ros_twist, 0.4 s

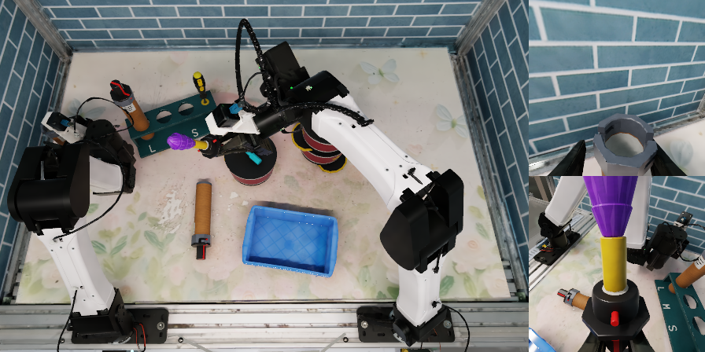R 313 81 236, -28 86 -42, 92 37 13, 20. L 427 491 91, 33 94 -3, 94 -33 4, 58. Camera 10 -12 845, 37 1 -93, 0 -100 -1

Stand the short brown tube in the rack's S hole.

right_twist: {linear: {x: 0.000, y: 0.000, z: 0.000}, angular: {x: 0.00, y: 0.00, z: 0.00}}
right_gripper: {position: 0.008}
left_twist: {linear: {x: 0.000, y: 0.001, z: 0.000}, angular: {x: 0.00, y: -0.01, z: 0.01}}
left_gripper: {position: 0.059}
